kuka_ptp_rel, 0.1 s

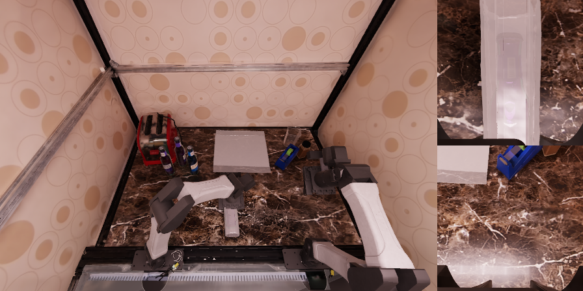R joints -2 63 70 -73 -1 -2, 193 -308 199, 41 0 -91, 1 -100 0, 50. L joints -57 112 77 -49 -12 -57, 197 4 24, 24 2 -97, 2 -100 -1, 60. Camera -125 62 876, 64 -1 -77, -1 -100 0

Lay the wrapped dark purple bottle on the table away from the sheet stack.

R: GRIP(50.2)
L: PTP_REL {A1 -0.12, A2 0.22, A3 0.25, A4 -0.29, A5 -0.14, A6 -0.09}
L: GRIP(37.4)
